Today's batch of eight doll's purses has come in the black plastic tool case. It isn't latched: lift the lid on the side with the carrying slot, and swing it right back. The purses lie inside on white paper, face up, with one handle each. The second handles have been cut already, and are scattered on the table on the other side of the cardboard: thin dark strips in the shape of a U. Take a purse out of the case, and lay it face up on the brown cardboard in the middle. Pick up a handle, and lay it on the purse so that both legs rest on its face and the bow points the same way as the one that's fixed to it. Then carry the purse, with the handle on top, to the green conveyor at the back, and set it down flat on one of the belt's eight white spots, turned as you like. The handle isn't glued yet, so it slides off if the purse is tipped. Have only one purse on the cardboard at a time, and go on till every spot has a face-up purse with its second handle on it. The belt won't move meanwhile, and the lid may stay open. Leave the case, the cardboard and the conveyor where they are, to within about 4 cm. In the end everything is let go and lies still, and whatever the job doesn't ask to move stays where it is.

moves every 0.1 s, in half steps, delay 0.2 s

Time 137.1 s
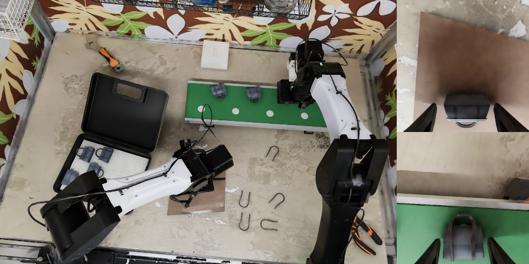C569 R576711362499596527600501499059 L501721294495600508598504517068

R500466500 L428442528503462497500
R493442489 L411462532501454498493
R489426480500502500500 L403478525500454500493
R476442450498504499500 L405482523500454500489
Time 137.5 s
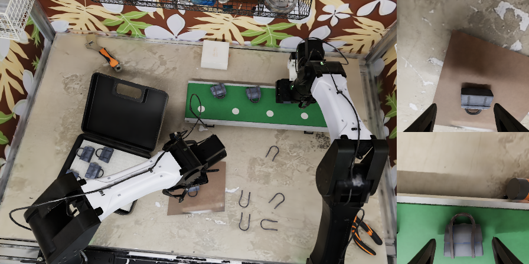C569 R576709362499596527600501499067 L494713297495600508596503527066

R467446432500508498500 L410480526501454498493
R458454420501510498500 L412478527503454497500
R453464425504510499500 L414480527503454497500
R457474432504512499493 L414484527504454499500
